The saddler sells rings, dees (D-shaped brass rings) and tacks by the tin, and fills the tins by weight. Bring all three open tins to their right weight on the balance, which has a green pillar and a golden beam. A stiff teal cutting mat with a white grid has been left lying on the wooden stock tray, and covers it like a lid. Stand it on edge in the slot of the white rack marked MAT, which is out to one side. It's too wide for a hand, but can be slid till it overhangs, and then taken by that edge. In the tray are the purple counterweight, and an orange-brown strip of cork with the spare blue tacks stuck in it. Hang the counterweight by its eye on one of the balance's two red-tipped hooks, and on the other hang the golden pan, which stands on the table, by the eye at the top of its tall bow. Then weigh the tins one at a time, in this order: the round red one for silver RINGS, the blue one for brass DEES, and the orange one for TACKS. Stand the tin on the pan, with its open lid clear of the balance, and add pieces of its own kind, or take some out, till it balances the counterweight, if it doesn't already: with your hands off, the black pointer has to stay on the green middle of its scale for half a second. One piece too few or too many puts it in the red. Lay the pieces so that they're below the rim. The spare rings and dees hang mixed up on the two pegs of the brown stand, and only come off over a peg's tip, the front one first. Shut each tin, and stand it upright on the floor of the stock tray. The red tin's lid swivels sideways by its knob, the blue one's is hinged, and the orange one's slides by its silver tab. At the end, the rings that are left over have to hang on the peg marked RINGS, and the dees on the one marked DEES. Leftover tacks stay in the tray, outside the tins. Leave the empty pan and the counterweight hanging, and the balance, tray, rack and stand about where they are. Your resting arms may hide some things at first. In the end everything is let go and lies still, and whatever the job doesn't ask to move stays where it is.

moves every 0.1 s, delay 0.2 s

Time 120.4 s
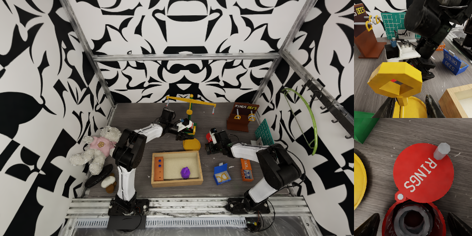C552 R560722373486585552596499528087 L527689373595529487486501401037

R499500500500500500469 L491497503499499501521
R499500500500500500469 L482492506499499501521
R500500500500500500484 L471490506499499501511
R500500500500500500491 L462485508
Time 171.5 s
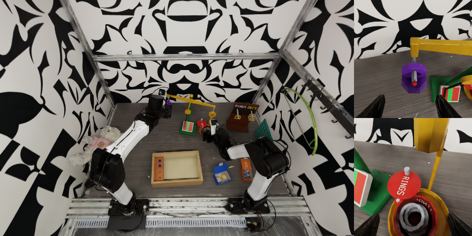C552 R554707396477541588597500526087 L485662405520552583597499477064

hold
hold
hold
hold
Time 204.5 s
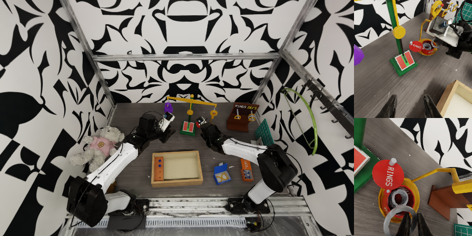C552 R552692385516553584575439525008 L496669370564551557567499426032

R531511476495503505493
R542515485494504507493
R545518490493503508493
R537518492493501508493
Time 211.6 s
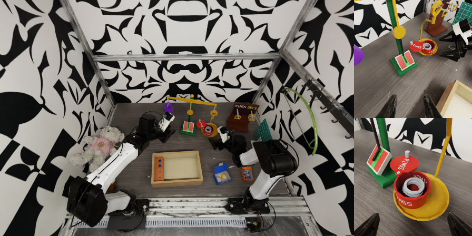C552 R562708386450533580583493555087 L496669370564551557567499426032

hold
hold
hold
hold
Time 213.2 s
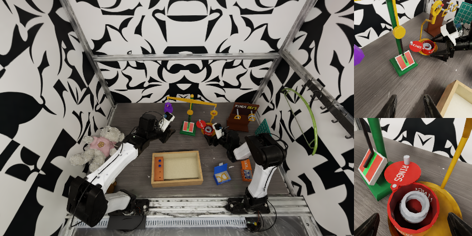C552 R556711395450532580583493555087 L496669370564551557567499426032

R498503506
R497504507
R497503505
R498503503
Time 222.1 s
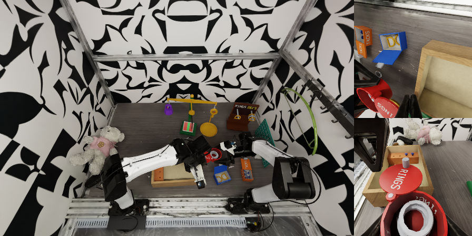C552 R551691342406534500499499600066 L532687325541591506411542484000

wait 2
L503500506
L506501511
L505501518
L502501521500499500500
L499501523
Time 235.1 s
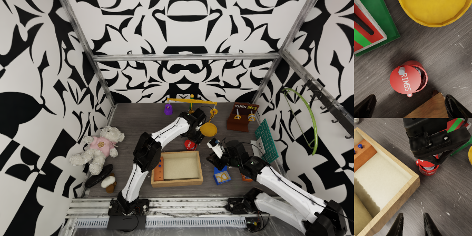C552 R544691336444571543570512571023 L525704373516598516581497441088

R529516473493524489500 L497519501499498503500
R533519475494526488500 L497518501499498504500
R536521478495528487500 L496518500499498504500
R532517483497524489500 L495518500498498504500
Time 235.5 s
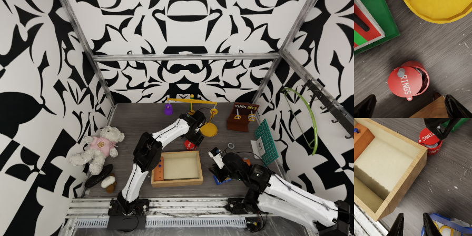C552 R548695324457579544580511558023 L525706373516597516581496442088

R531518490499525489500 L496517499498498504500
R528519496501524490500 L496512499499499503500
R525519497502522490500 L497506499
R521515500503518492500
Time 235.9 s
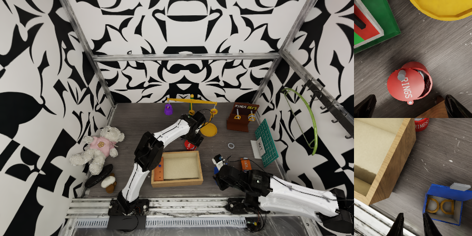C552 R553700317472585544590507544023 L524710373512598515582498443088

R516511506504513496500 L501497500
R512509510505509498500 L501497500
R509509511505506498500 L501497500
R505507511506504499500 L501497500
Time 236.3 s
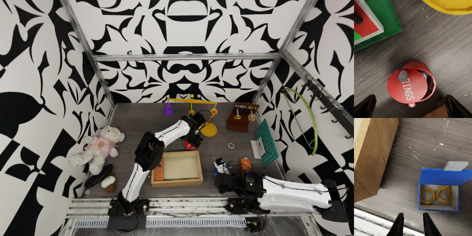C552 R557706314483588544594501534023 L524711373511598515582499443088

R503505512506504500500 L501497500
R502506511506503500500 L501497500
R502506512506503500500 L501497500
R502504511506502499500 L501497500
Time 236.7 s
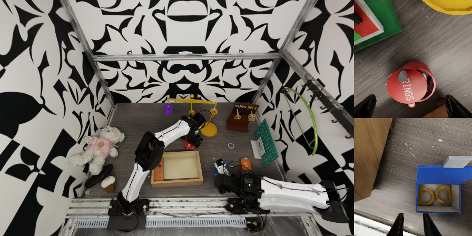C552 R557709315483588544595502532023 L524711373511598515582499443088

R503501510506502499500 L501497500
R503499509506501499500 L500497500
R504499509505501498500 L500497500
R505499508505501498500 L500498500
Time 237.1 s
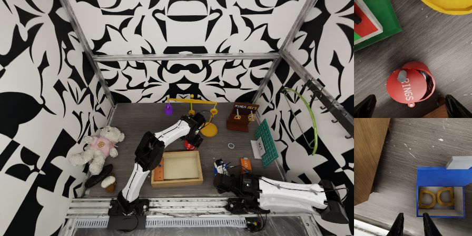C552 R557710316483588545595503531023 L524711373511598515582499443088

R505498508505501498500 L500498500
R504498506505501498500 L500498500
R503499505503501498500 L500498500
R502499503 L500498500
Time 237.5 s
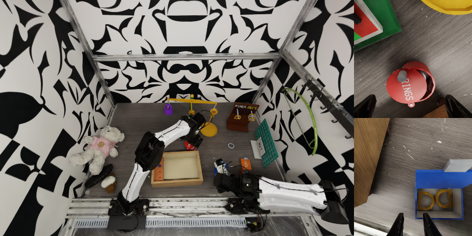C552 R558710317485587547595500531023 L524711373511598515582499443088

L500498500
L500498500
L500498500
L500498500
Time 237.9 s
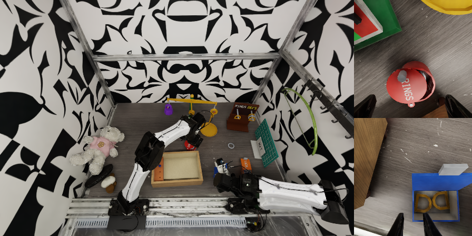C552 R558710318485586549595499530023 L524711373512598515582499443088

L500498500
hold
hold
hold
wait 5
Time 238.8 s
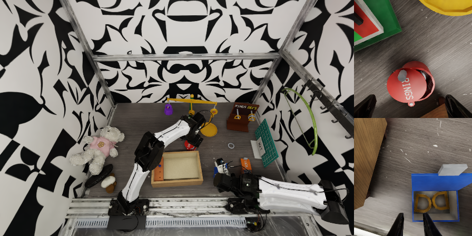C552 R558710318485586549595499530023 L524710373512598515582499443088

R500503500 L500503500
R499506501 L500507500
R499509501 L501509500
R498511501 L501512500
R498511501 L501513500
R497510501 L501514500
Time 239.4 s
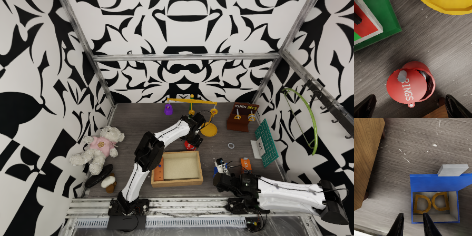C552 R558712318487586549596498529023 L524711373512598515582499443088

R496507500 L501512500
R496508500 L502512500
R496509500 L502513500
R497511501 L501515500
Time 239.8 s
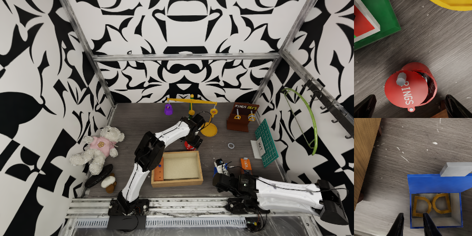C552 R558714319487586549596498529023 L524713373512598516582499443088

R497511501 L501516500
R496510501 L502517500
R495508500 L502516499
R495508500 L501517499
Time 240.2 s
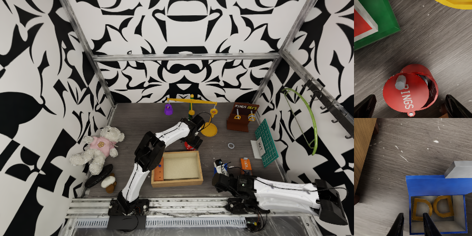C552 R558717320487586549596497529023 L524715373512598516582499443088

R496508500 L501519498
R496510501499500501500 L501521498
R496508501 L501520499
R496508501 L501520499
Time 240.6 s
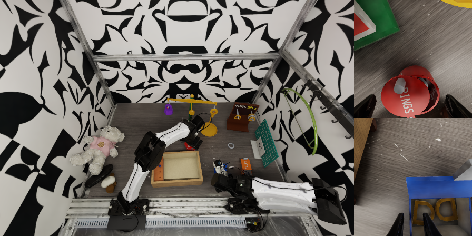C552 R558719320488586549596497529023 L524717373513598517582499443088

R497508500 L501521498
R497506499 L500521498498500502500
R497504499 L499520497498500503500
R497503499 L500519497498500503500
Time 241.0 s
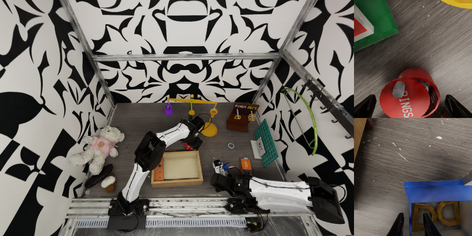C552 R558721320488586549596497528023 L525717374514598517582499443088

R498503498 L499519497498500503500
R498503498 L499519498498499503500
R499503498 L498519498497499503500
R499503498 L498518498497499503500
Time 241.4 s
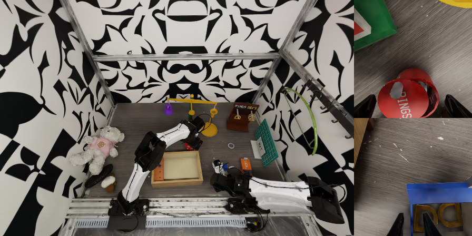C552 R557721321488586549596498528023 L525718374514597518582499443088

R499502499 L498514498498499502500
L499506499
R501501499
R501501499
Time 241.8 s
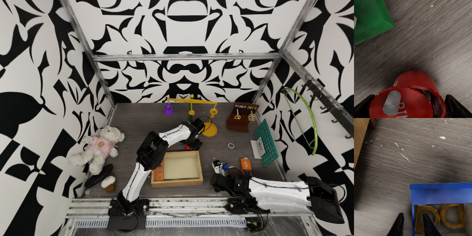C552 R557721321487586549596498529023 L524722373511598515583499444088

R501501499
R501501499
R501501499
R501501499
hold
R501501499
R501501499
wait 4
R501501499500500500478 L500499500500501500468
R501500499500500500478 L500499500500501500468
R501500500500500500493 L499499500500500500483
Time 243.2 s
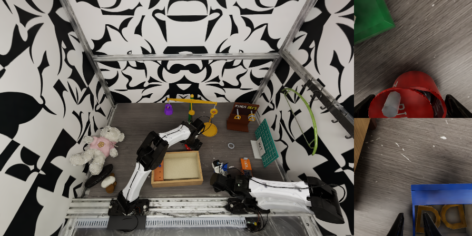C552 R557721320486586548596499529007 L525722373512598516583499444074

L499499500500500500491
L499499500500500500491
L498499500500500501491
hold
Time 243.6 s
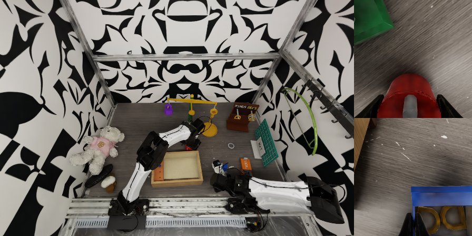C552 R557721320486586548596499530002 L525722373512598516583499444065

hold
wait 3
R500493500 L499491500
R500486500 L499482500
R500473501 L500466501
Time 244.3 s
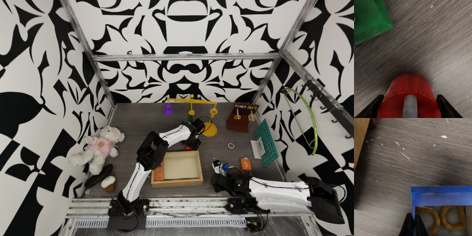C552 R557721320486587548596499530002 L525722373512598516583499444065

R498461502 L502451502
R492456511503494502498 L506439506503500496490
R490459518503488503498 L505436505503500496490
R493470519503487501498 L503444502502500496490
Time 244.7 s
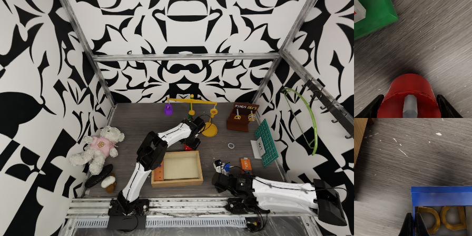C552 R558715319487588545595499531002 L524715372508599513583501444065

R490475520504482500498 L496447494502497497490
R485475522504478501498 L490449486502494497490
R482473526505479503498 L488449484503491496490
R479471529507478505498 L487451478504489495490
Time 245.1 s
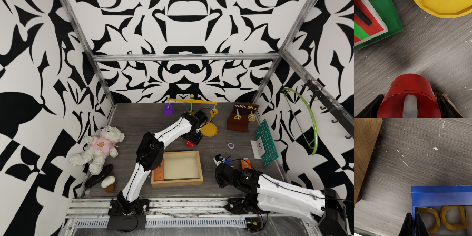C552 R560711323484590541592498540002 L523703371508599513584501445065

R477471531508476506498 L486459470503488496490
R477471533508476506498 L485468465502488497490
R477471535509476506498 L487477462501488497490
R476471537510476506498 L488484462502488497490
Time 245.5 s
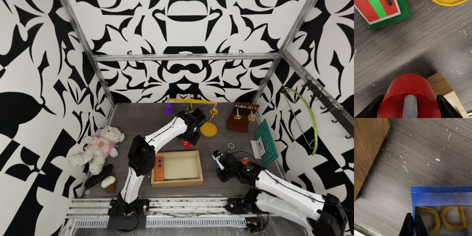C552 R560709329479591535584499554002 L517692362507599515588501453065

R477471538511476507498 L488487462502487496490
R479473531511481507498 L495488477503490496490
R480472532511481507498 L496492480504489495490
R481473535511481507498 L495498478504488495490
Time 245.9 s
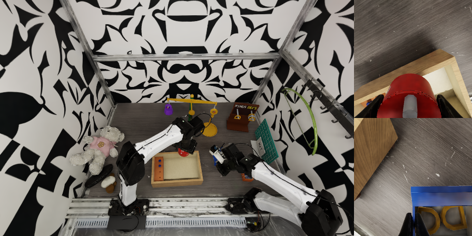C552 R558707336472591530574501567002 L512690348504599514592502461065

R483473540511480506498 L490504469503487496490
R483473545512476506498 L497510480504490495490
R483472549513473507498 L505517496505492493490
R483473553514471507498 L509513507505494493490
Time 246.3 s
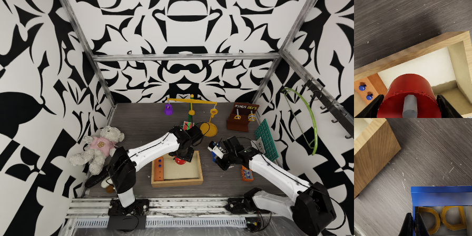C552 R557706342466591525563502577002 L507693338501599514595503469065

R484474552514469507498 L511505510505496494490
R484476550515468508498 L512496511505497494490
R486478548515468508498 L510494510505498494490
R487480533513476507498 L508495508504498495490
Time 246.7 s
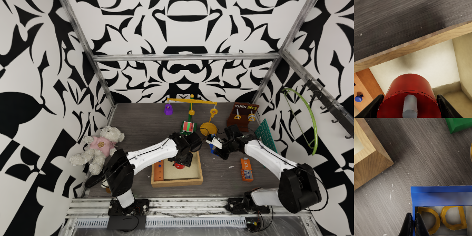C552 R556703356458589520544501590002 L507698337502599515596502472065

R487482529512477507498 L507495507503498496490
R488483527512479507498 L505495505503499497490
R490484531511480507498 L503496504502499498490
R491484525510485506498 L502496503
